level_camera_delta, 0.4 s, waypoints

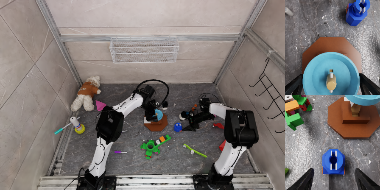R 264 839 449, -71 71 -1, -2 0 100, 71. L 86 812 509, 49 87 1, 3 0 -100, 93. Camera 897, 0 77 64, 100 0 0

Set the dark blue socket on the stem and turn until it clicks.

R488519499500500500501 L500498500500500500501
